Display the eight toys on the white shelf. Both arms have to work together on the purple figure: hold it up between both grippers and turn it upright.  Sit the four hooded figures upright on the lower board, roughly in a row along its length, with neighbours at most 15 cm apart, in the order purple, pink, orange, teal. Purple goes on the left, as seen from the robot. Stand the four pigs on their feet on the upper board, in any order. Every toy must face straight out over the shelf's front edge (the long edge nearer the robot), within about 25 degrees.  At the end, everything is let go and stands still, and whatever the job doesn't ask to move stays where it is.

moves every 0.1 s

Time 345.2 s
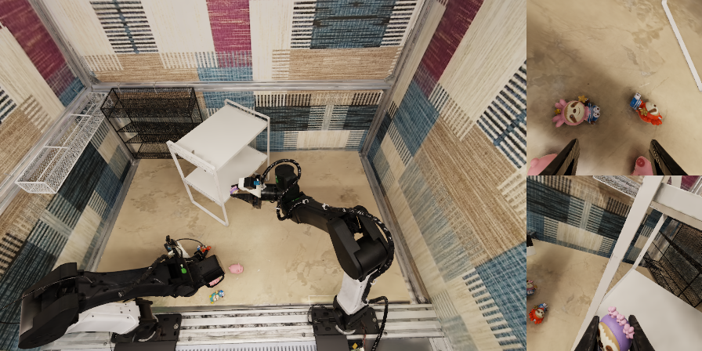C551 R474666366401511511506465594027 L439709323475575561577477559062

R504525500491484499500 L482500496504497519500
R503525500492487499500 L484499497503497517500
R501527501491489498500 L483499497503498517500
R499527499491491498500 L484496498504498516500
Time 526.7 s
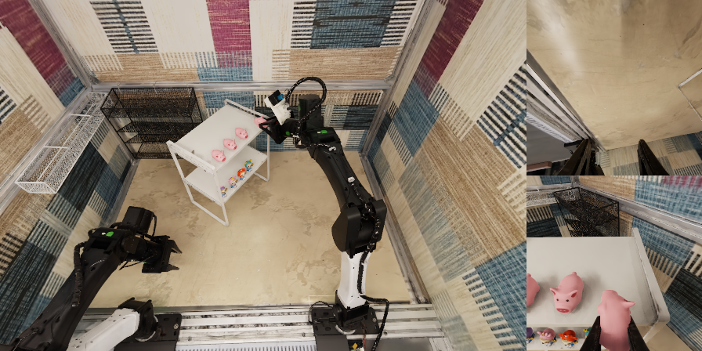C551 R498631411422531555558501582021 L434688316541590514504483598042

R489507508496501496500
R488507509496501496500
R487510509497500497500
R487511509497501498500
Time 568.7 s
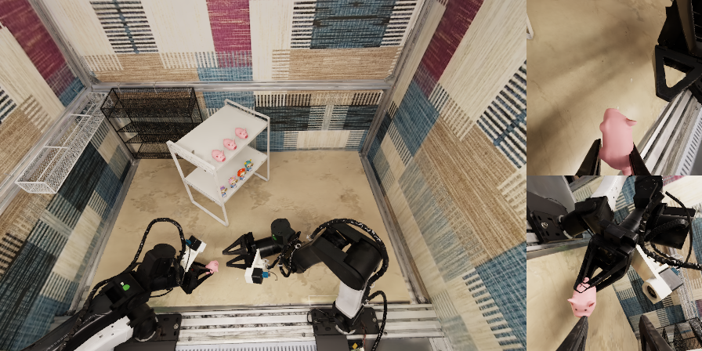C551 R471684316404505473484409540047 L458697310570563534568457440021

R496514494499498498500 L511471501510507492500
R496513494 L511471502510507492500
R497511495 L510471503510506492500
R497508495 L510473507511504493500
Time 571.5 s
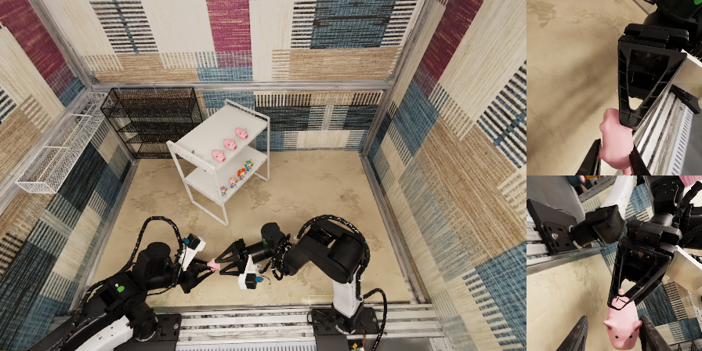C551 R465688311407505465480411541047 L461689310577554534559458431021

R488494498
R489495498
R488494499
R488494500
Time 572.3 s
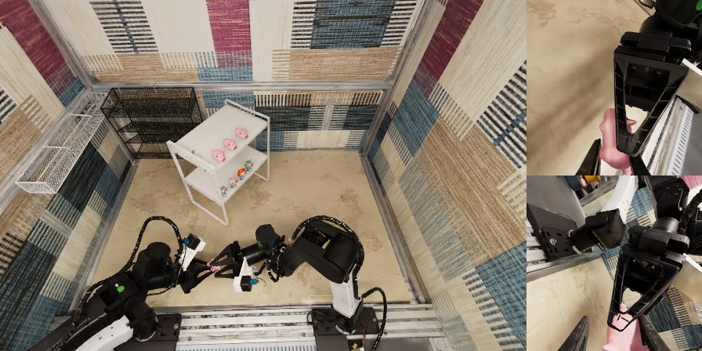C551 R462688309407505463479411540044 L461689310577555533560458431021

R495494504500500501488
R496495504499500501488
R497496503499500500488
R498499501499500500488
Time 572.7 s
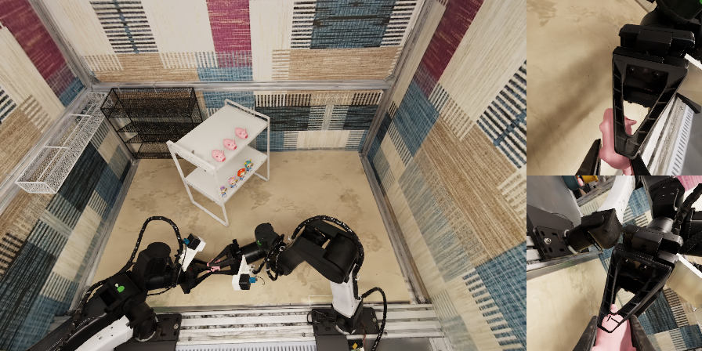C551 R461687310407504463480411540029 L461689310577555533560458432021

R499500501499500500488
R499500501499500500488
R499500501500500500494
R500500500500500499494
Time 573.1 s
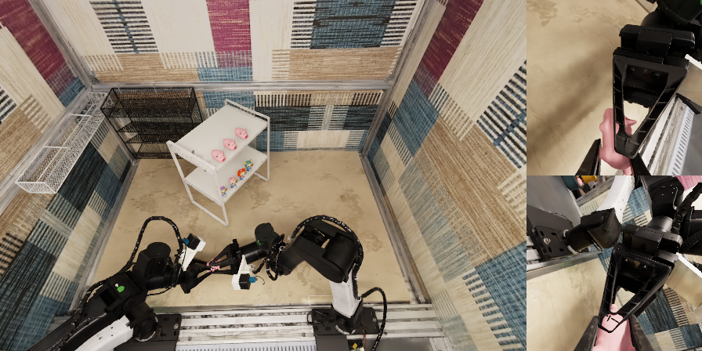C551 R461687310407504463480411541028 L461689310576555534560458432021

R500500500500500499494
R500500500500500499504
hold
hold
hold
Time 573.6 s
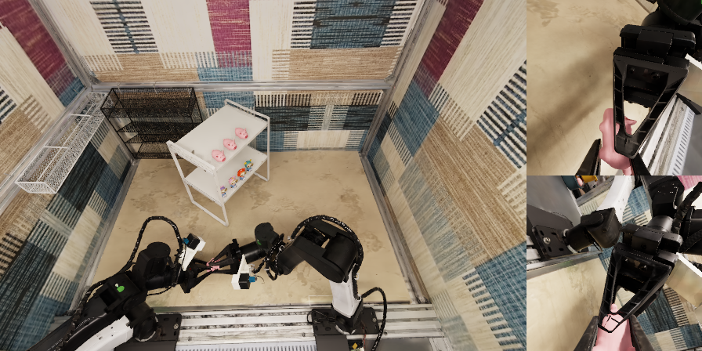C551 R461687310407504463480411541028 L460689310576555534561458432021

hold
L501499499500501500523
L501499499500501500523
L502499498500501499515
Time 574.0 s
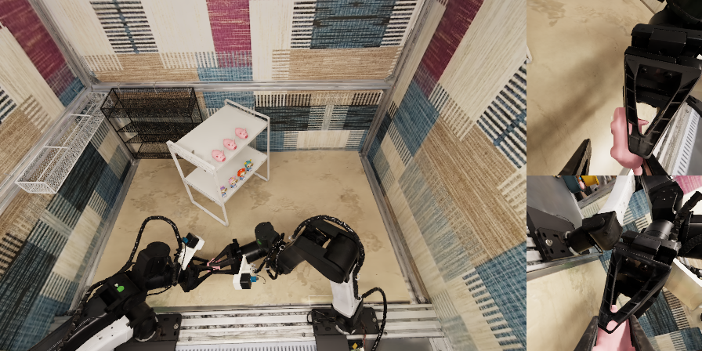C551 R461687310408504461480411540028 L459690312574556536563459434041

R498501500 L505497495500503498500
R498501500 L505497495500503498500
R498501500 L505497495500503498500
R499497511497505498500 L502495495500504498500
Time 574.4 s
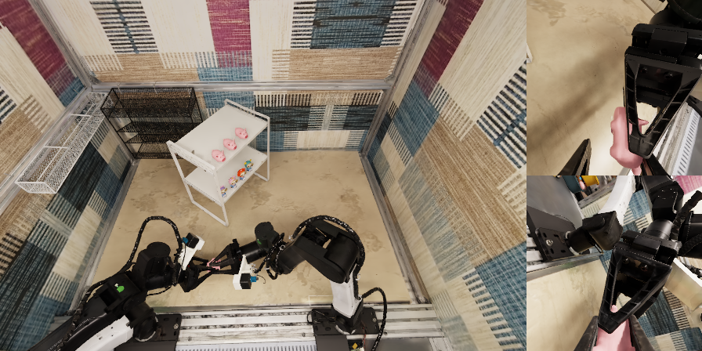C551 R461687310408504461479411540028 L459690311574556537563459434041

R500492521494508497500 L500494494500504498500
R502486534491511496500 L498493493500504498500
R505480544488514496500 L497492491500504499500
R506477548490515497504 L497495490498504500500
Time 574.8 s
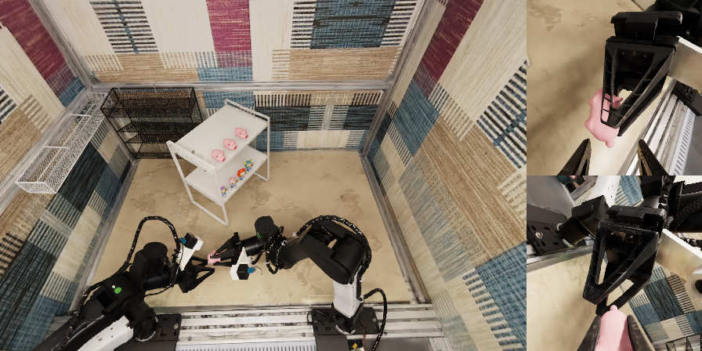C551 R461685318405507470478416550024 L459688310576554535560459432041

R509474545490514498500 L495497493498502501500
R510476541489513498500 L493496495
R511477539489512498500 L492496496
R512476540488513498500 L492495496
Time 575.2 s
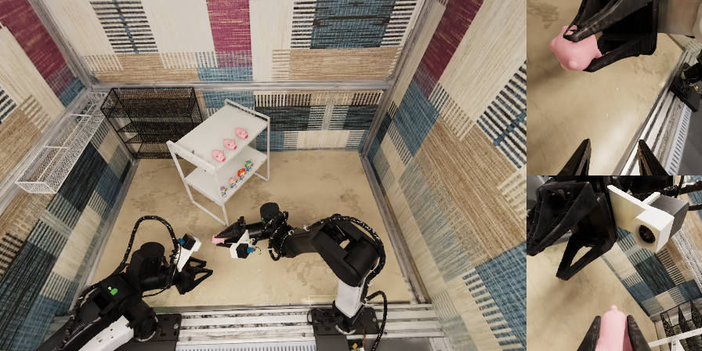C551 R464679330402508482482423562024 L458687309577554534560459431041

R513474542488514498500 L492496496
R513474539488513499500 L492496496
R514473539488513499500 L492496496
R515474539488513499500 L492495495
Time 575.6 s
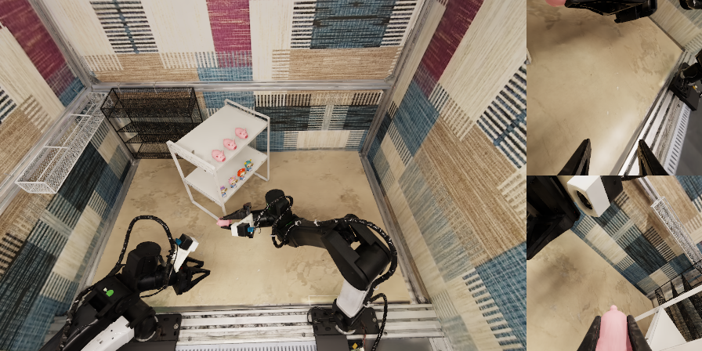C551 R467673343401510494489432573024 L456686309577554534560459431041

R515474537489513499500 L492495495
R516473538489514500500 L491495495
R516472538488514500500 L490495495498499501500
R516473536489513501500 L490495495
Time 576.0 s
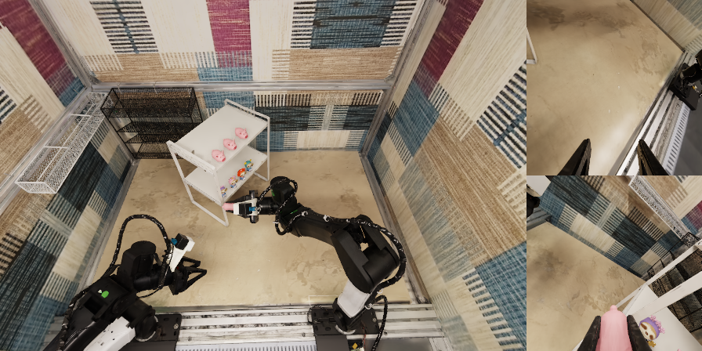C551 R471667354401513507498443582024 L454684308576554535561459432041

R517471536489514501500 L489495494497499501500
R519470536489514501500 L488495495497499501500
R518470534490513501500 L489496494497499501500
R521467534490514502500 L490497495496498502500
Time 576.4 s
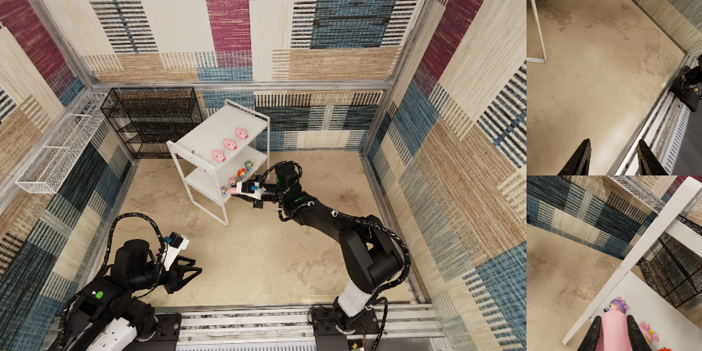C551 R476661365403517518508453588024 L451682309575555537563459434041

R523467533489514502500 L491498496496497502500
R523468530490513502500 L491498498495495502500
R525466530490514502500 L490499500495494502500
R527465529490515502500 L488500501494493502500
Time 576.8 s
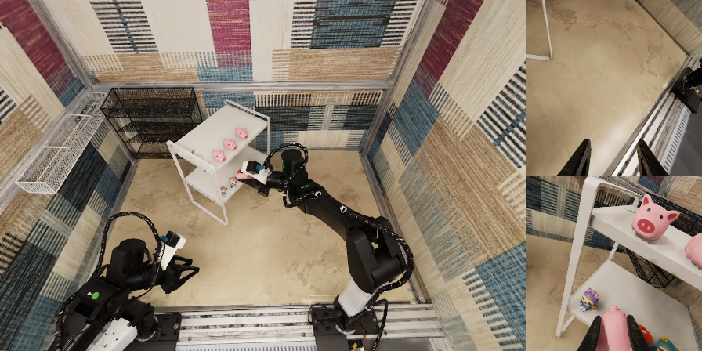C551 R482654375407521529521465591024 L449681309573556539566458437041

R525468526491513502500 L488501502494492503500
R527467528490514502500 L488501502493492503500
R527467530489515502500 L488501502492491503500
R523473526491514502500 L488502503492491503500
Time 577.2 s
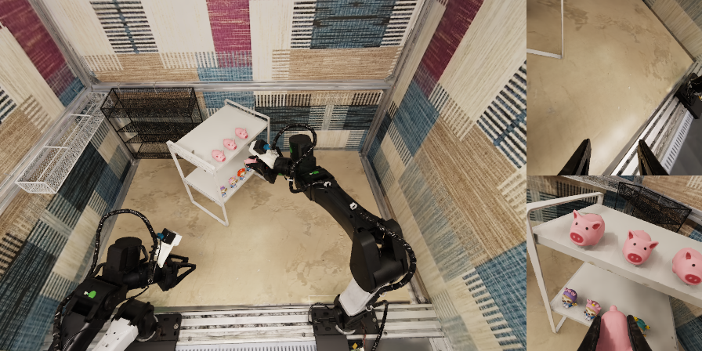C551 R489644383412525540534475591024 L446680310570558542570457442041

R523477529489515502500 L485502504492489504500
R523485533486517502500 L483502505491488504500
R519490530489514502500 L485503504492489504500
R520492535489516502500 L484502503492489504500
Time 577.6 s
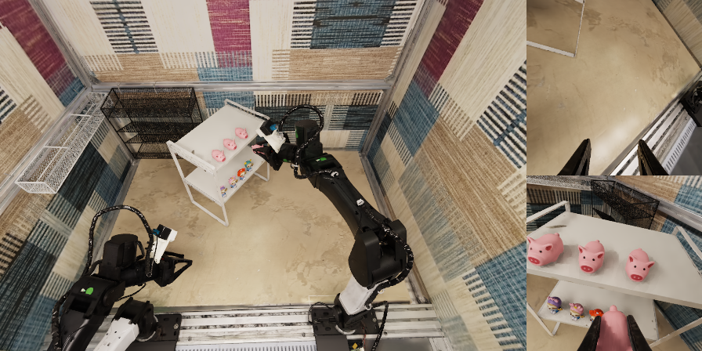C551 R495637390418529549547486587024 L443679312565561545575457450041

R518496535488516501500 L483502501491489504500
R515494533490514501500 L484501501492489504500
R514494531492513502500 L485502501492490504500
R512496527493512502500 L487503500492491504500
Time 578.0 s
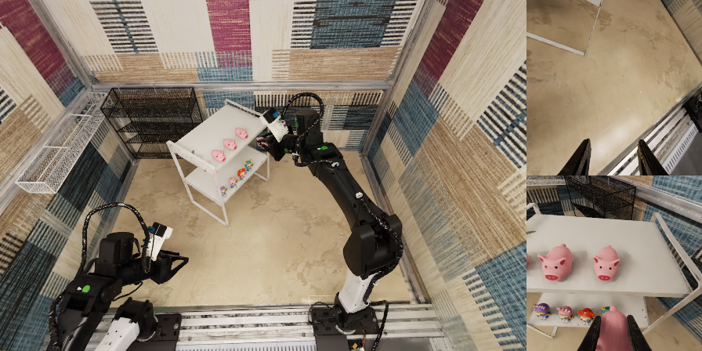C551 R498636396424535555557494582024 L441677313561563547579456456041

R510496528495511502500 L487503500492491504500
R508497525496509502500 L488503500493492503500
R506497523498507502500 L488504499494492503500
R503497520500506502500 L489504499494493503500
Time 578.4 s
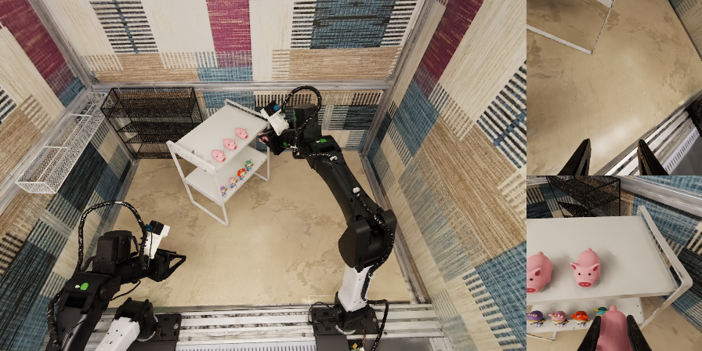C551 R499635402429540559564500577024 L438677314558565548581456461041

R501496520501505502500 L490503499494493503500
R499495520502504502500 L490502499494493503500
R499493520502504502500 L489503499494493503500
R499494519503503502500 L489503499494493502500
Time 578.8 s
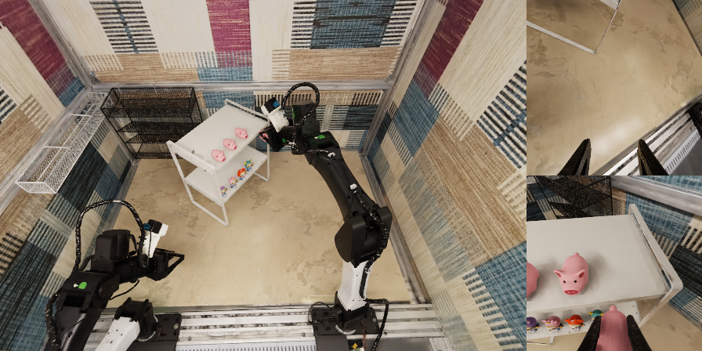C551 R500635405432542561567502574024 L437676315556567549583457464041

R499494515503502502500 L491504499494494502500
R499495512503501502500 L493504498495496502500
R499495511504501502500 L495504497495497502500
R499494510505500502500 L495504497496497502500
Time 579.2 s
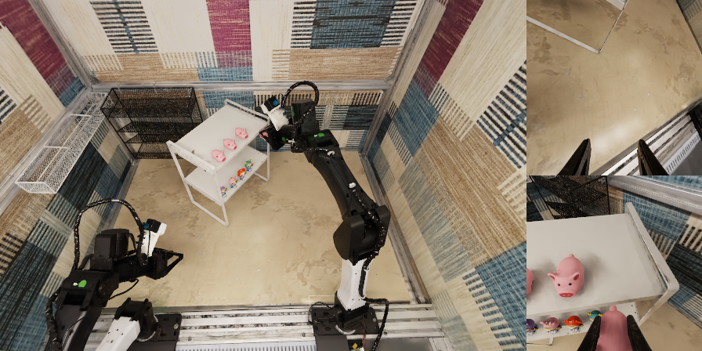C551 R500635406433543561568502573024 L436676315555567549584456467041

R499495511505500503500 L495504497496497502500
R498494510505500503500 L495504497496497502500
R498494510505500503500 L495503497496497502500
R499494509505500502500 L496503498497498501500
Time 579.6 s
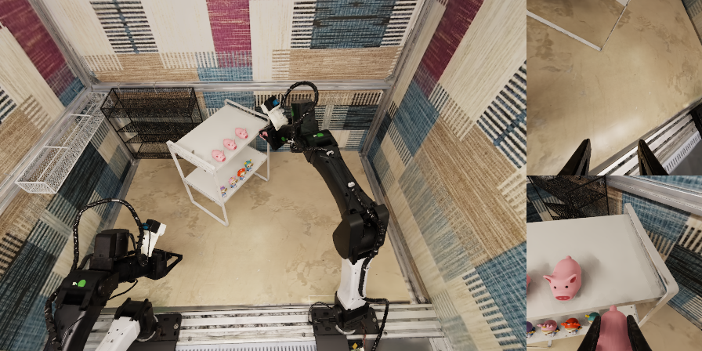C551 R499635407433542562568502573024 L436676314553569549585457469041

R499493506504500502500 L498502499
R499494503503500501500 L499502499
R499495501
R500497500
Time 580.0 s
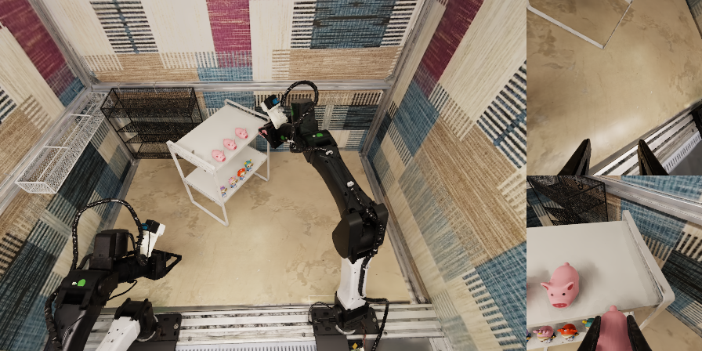C551 R499634408433539563568501573024 L435677314552570548585457471041

hold
hold
hold
R496497503
R493495507
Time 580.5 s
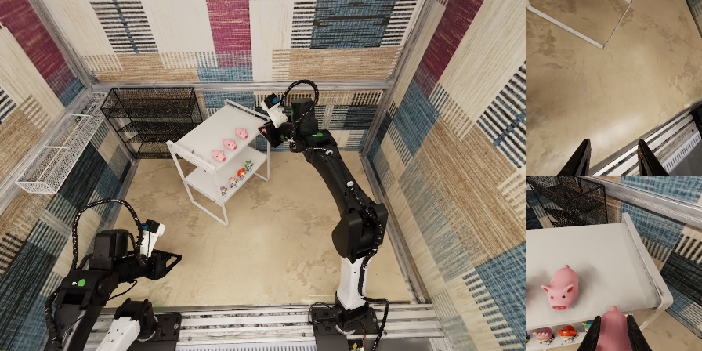C551 R499633409432538563568500573024 L435677314552570548585457471041

R490495510
R489502509497500499500
R487508507495500498500
R486510507494500498500
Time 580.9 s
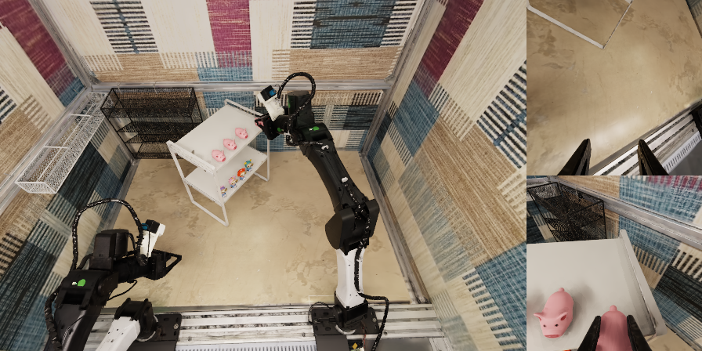C551 R495629414431535564568499574024 L435677314552570548585457471041

R487512507494501498500
R488513507494502497500
R487516506494502497500
R487516507495502497500
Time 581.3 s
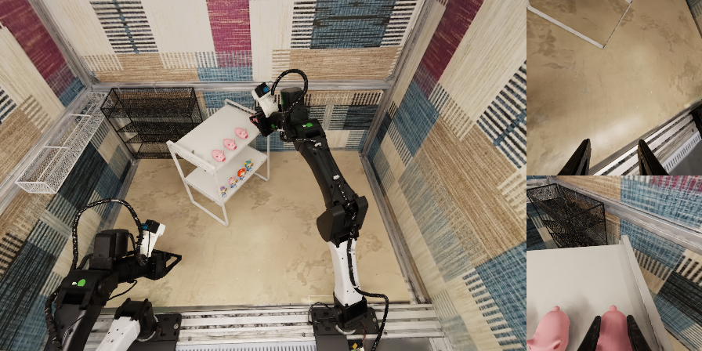C551 R491629418431535564568499574024 L435677314552570548585457471041

R490517503495502497500
R493517503495502497500
R495516502495502497500
R494514503496502498500
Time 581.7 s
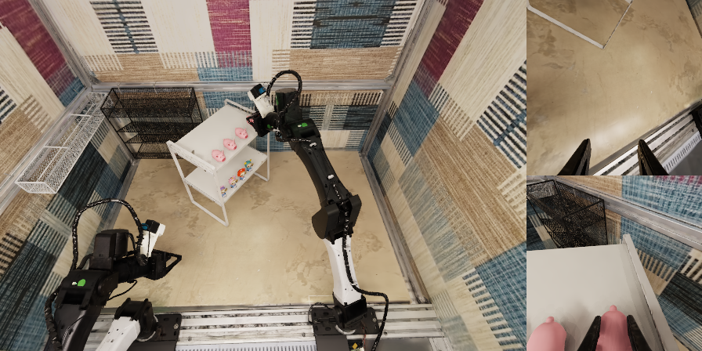C551 R488631419432536564568499573024 L435677314552570548585457471041

R494514502496501498500
R496514500495501498500
R497512499496501498500
R499511497496501498500
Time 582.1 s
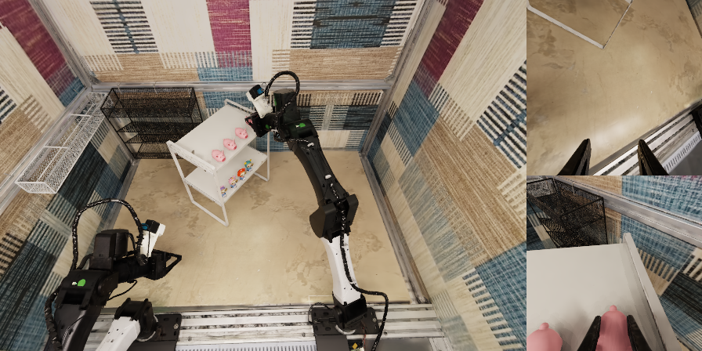C551 R487633420432536563568500573024 L435677314552570548585457470041

R499511497496501498500
R499512497496501498500
R499512497497501498500
R499512497497501498500
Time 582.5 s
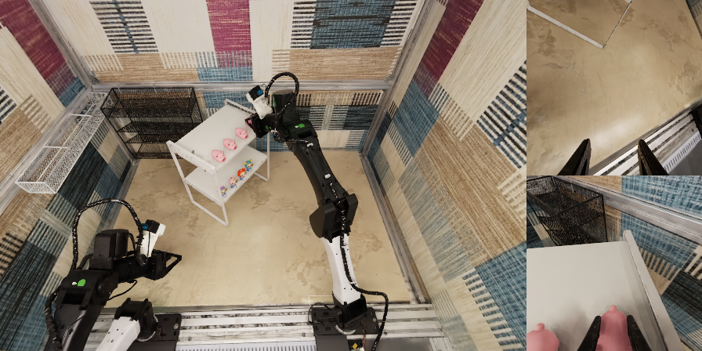C551 R487634421432536563568500573024 L435677314552570548585457470041

R500510496497501498500
R501511493496501497500
R501512492495501497500
R501511492495501497500
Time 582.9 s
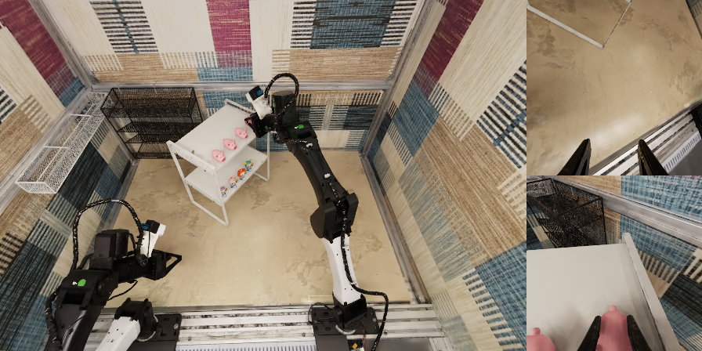C551 R487634422431535564568499573024 L435677314553570548585457470041

R501511492495501497500
R501511492495501497514
R501512492495501497508
R501510493495501497500
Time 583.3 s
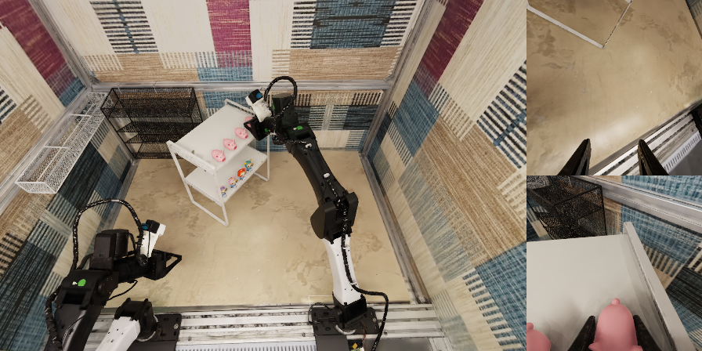C551 R486638421432538563568501573033 L435677314553570548585457470041

R501498494
R502497495
R502497496
R501497498
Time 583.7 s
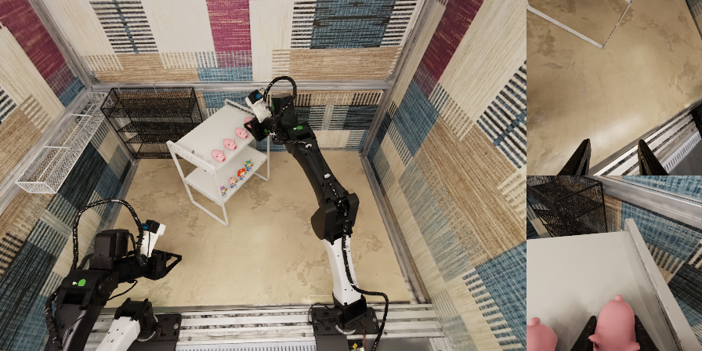C551 R487638420433540563569501573032 L435677314553570548585457470041

R501497499500500500514
R500497500501500501514
R501497501501500501507
R501497502
